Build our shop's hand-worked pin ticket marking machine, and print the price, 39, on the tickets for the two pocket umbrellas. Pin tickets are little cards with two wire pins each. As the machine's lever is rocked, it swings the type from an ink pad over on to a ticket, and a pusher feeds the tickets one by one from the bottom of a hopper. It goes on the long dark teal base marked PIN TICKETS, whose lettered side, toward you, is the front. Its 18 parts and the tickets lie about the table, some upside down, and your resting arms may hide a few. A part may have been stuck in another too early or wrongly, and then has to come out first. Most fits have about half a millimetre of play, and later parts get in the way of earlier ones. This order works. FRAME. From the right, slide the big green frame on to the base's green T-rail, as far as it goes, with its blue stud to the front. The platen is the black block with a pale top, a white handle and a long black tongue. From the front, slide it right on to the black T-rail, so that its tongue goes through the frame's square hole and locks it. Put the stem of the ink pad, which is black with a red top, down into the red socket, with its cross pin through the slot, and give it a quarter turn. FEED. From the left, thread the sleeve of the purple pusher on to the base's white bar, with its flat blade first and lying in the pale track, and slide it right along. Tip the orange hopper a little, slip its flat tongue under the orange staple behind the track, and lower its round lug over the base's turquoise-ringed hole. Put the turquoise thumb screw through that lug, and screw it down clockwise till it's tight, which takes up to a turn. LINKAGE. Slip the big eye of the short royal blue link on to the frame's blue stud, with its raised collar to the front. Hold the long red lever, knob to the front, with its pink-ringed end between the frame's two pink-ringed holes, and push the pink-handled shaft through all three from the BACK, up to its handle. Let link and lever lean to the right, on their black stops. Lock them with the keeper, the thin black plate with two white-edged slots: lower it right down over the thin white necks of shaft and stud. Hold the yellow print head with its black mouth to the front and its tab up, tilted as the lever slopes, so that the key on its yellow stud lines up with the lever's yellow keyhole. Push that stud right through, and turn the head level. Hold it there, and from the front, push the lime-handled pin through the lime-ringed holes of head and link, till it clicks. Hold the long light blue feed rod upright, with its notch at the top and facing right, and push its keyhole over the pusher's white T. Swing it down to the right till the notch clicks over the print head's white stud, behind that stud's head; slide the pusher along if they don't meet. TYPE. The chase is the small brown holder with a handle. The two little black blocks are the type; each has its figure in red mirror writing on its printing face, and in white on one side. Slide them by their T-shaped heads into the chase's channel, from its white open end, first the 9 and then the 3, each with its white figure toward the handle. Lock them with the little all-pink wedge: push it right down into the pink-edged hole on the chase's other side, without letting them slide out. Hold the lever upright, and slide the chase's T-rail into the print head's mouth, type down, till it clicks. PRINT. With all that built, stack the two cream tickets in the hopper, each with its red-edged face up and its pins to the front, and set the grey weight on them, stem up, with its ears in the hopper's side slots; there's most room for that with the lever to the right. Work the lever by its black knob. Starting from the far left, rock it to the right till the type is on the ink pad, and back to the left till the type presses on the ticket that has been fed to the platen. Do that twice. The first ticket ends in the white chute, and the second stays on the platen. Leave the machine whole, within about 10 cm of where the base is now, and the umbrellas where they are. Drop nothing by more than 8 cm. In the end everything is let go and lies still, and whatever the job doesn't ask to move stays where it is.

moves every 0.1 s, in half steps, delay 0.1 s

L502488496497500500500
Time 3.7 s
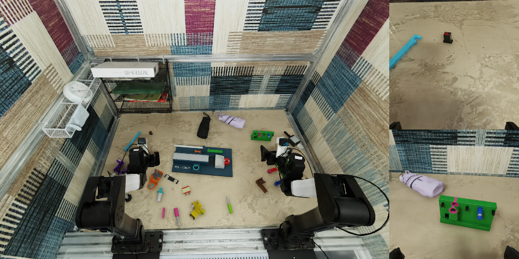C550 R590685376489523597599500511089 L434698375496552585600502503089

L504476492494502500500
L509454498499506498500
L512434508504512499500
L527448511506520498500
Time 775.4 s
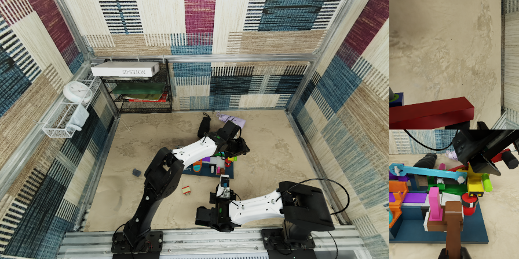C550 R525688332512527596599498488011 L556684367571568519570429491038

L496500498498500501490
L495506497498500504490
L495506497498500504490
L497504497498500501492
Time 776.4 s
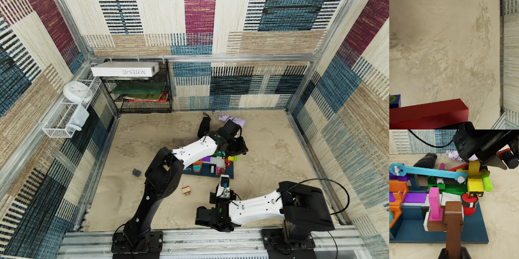C550 R525688332512527596599498488011 L556684367571568518570429492019

hold
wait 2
L502500499500502500495
L502500499500502500505
hold
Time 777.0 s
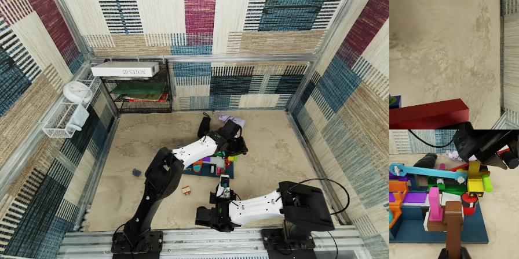C550 R525688332512527596599498488011 L556684367571568518570430491018

hold
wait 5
L489484499497500500500
L474468501496502501500
L459446501
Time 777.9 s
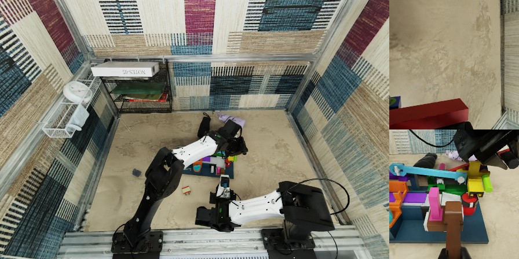C550 R525688332512527596599498488011 L556684367570569517571430490018

L443424501
L424412506
L407402511
L397410514504494502500
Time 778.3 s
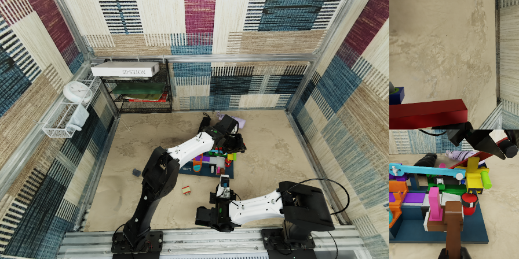C550 R525688332512527596599498488011 L550675367572568513569428489018

L393428512504494505500
L419456506504496505500
L426472502504498505500
L433482502
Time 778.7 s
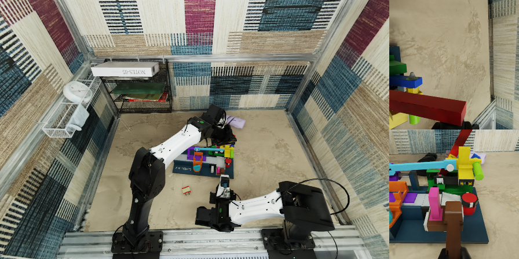C550 R525688332512527596599498488011 L539666370573567515569428490017

L430484501
L437486503502496506500
L443492504502494506500
L449496501502496506500
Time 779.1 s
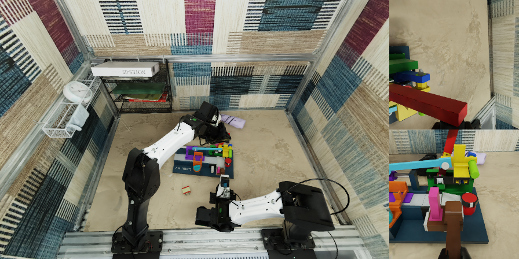C550 R525688332512527596599498488011 L533664371573567515568427490017

L450498500502496506500
L452498502502494506500
L454500502504494507500
L460502502504494507500
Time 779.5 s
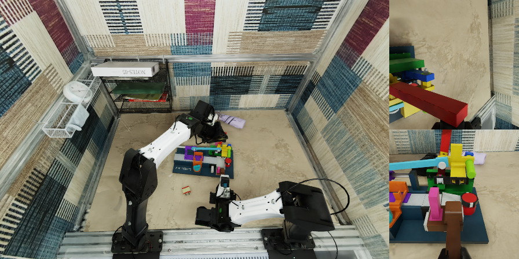C550 R525688332512527596599498488011 L529663371574566515568427490017

L460502502504494507500
L459504504501494507500
L459504504501494507500
L463504503502494509500
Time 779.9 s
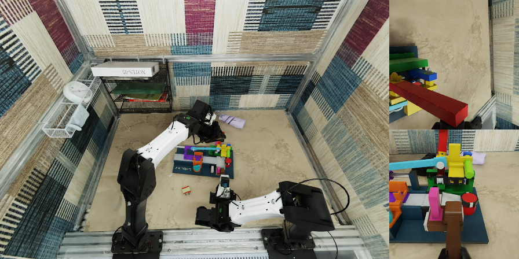C550 R525688332512527596599498488011 L527663372574566515567427490017

L469504500504494507500
L470504499504494507500
L472504500504492507500
L474504501502492509500
